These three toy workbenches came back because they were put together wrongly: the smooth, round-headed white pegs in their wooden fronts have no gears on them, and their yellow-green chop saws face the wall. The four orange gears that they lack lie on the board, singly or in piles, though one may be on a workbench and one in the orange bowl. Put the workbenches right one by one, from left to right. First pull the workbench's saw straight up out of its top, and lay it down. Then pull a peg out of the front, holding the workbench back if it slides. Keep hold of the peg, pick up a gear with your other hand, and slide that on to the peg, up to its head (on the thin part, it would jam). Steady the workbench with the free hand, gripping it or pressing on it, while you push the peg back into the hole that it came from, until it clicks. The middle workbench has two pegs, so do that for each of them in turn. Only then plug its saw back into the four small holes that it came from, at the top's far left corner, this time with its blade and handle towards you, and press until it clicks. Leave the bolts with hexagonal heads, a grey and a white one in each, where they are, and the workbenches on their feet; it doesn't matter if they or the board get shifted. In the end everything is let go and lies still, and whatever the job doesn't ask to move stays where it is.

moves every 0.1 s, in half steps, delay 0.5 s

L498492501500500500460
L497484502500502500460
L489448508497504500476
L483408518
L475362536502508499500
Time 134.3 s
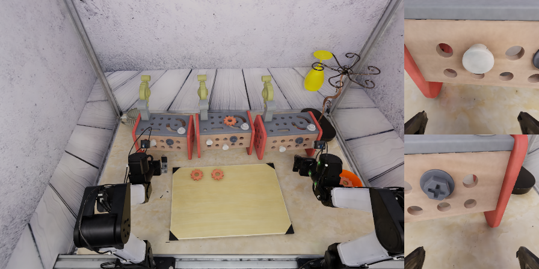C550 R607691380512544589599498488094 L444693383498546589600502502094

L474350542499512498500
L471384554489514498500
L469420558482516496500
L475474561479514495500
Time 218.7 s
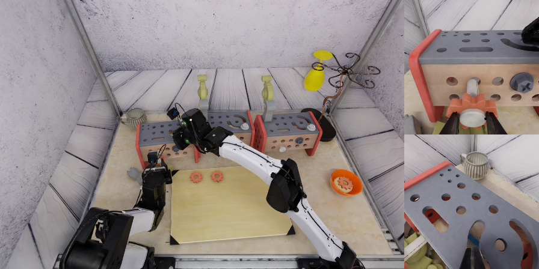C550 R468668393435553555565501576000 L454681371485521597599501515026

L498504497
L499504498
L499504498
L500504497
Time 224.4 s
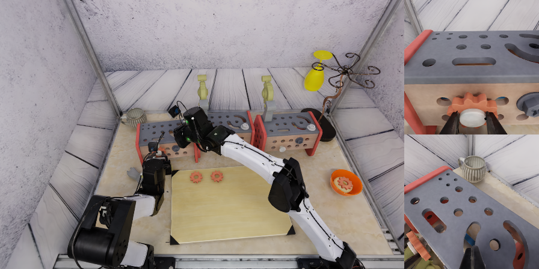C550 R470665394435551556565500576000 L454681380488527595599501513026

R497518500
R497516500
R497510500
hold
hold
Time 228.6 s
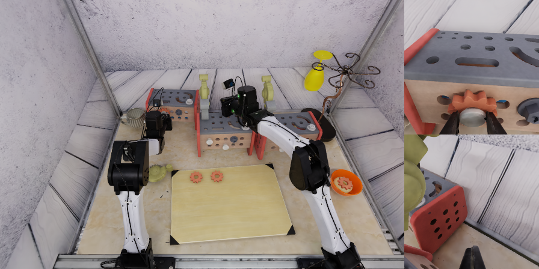C550 R518663439450533580585500553000 L452681437501527596600498499026

L484512499497494502490
L484512499496494501490
L484512499497494500490
L484512499497494500490
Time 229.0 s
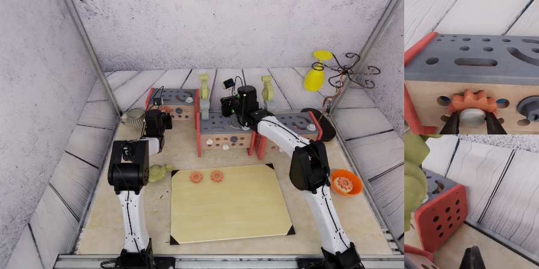C550 R518663438450534580585500553000 L452680439502526596600499498026

L484512499497494500490
L484512499497494500490
R500502493497502500500 L484512499497494500490
R499504486495502496500 L484512499497494500490
R498514464487502492500 L484512499497494500490
R497520442482504489500 L484512499497494500490
R498520424476504485500 L484512499497494500490
R493498413478506487500 L484512499497494500490
R490488423483504490500 L484512499497494500490
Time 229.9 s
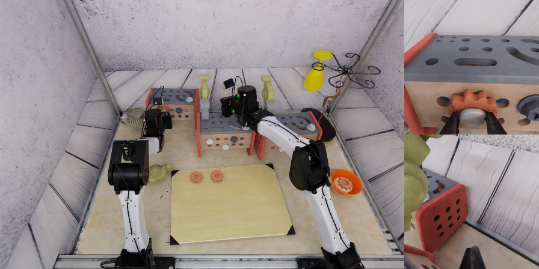C550 R518663438450534580585500553000 L452680439502526596600499498026

R494500435484504492500 L484512499497494500490
R507536452480506490500 L484512499496492501490
R517566462476508488500 L484512499496492501490
R525602454467506482500 L484512499497492500490
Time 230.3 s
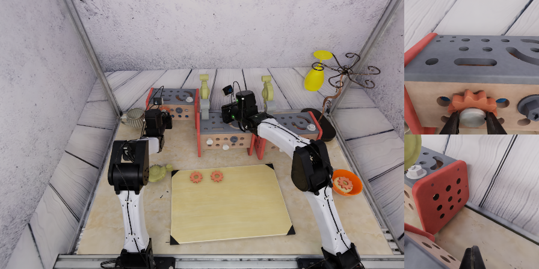C550 R519671433454545576585500552000 L452680439502526596600499498026

R531640442457506475500 L484512499497492500490
R539650431451506471500 L484512499498492501490
R542658422447506469500 L484512499497492500490
R547662413445506469500 L484512499497492500490
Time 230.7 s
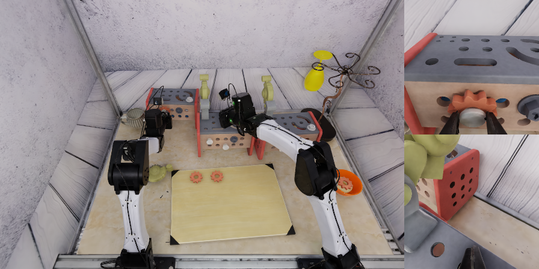C550 R517671425454551573585500553000 L452680439503526596600499498026

R550664406443506467500 L484514499497492500490
R550664406445506469500 L484512499497492500490
R551664407443506467500 L484514499497492500490
R542636426453506473500 L483512498497492500490
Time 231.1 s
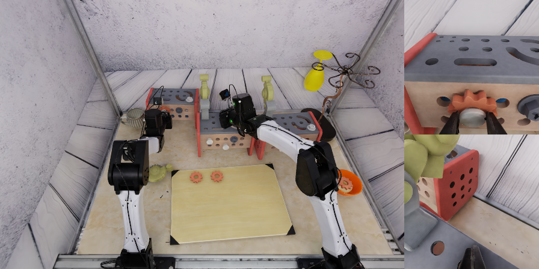C550 R517671425454550574585500553000 L452680439503527596600499498026

R533610443461506477500 L484512499497492500490
R521562462475506486500 L484514499497492500490
R515514479488506494500 L484512499497492500490
R511494484493506498500 L483512498497492500490
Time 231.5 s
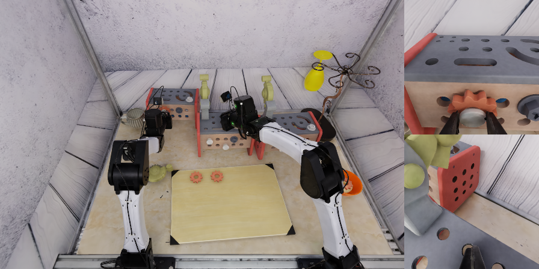C550 R519671421455551573585500553000 L452680439503526596600499498026

R507476490497506500500 L483512498497492500490
R507478490497506500500 L484512499497492500490
R507478490 L484514499497492500490
R506478491 L483512498497492500490
